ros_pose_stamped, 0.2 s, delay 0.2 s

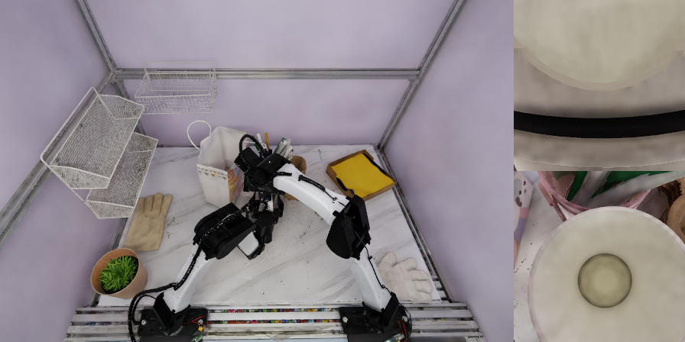R 404 18 148, 49 -8 -87, -13 -99 2, 93. L 423 9 49, 99 -9 -10, -9 -100 -3, 85. Camera -119 58 876, 63 -1 -78, -1 -100 0
right_pose: {position: {x: 0.4037, y: 0.0181, z: 0.1483}, orientation: {x: 0.964, y: -0.058, z: 0.257, w: 0.025}}
right_gripper: {position: 0.0926}
left_pose: {position: {x: 0.4227, y: 0.0093, z: 0.0487}, orientation: {x: 0.741, y: -0.044, z: 0.670, w: 0.021}}
left_gripper: {position: 0.0848}

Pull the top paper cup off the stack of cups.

right_pose: {position: {x: 0.4055, y: 0.0151, z: 0.1483}, orientation: {x: 0.964, y: -0.063, z: 0.257, w: 0.027}}
left_pose: {position: {x: 0.4220, y: 0.0082, z: 0.0518}, orientation: {x: 0.738, y: -0.042, z: 0.673, w: 0.028}}
left_gripper: {position: 0.0835}
